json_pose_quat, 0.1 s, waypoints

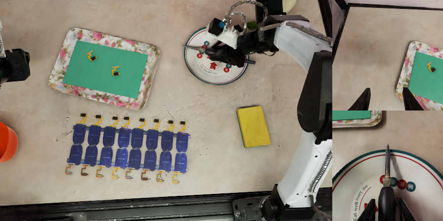R 456 -225 35, 23 65 -73, 94 -35 -2, 33. L 435 300 144, 69 -1 -73, -1 -100 0, 50. Camera 92 -29 750, 27 -4 -96, -11 -99 2
{"right": {"position": [0.456, -0.225, 0.035], "rotation": [0.218, -0.766, -0.526, -0.297], "gripper": 0.033}, "left": {"position": [0.435, 0.300, 0.144], "rotation": [0.002, 0.929, -0.002, 0.369], "gripper": 0.050}}

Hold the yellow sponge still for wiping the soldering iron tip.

{"right": {"position": [0.455, -0.225, 0.098], "rotation": [0.218, -0.768, -0.525, -0.294], "gripper": 0.055}, "left": {"rotation": [0.006, 0.929, 0.000, 0.370]}}
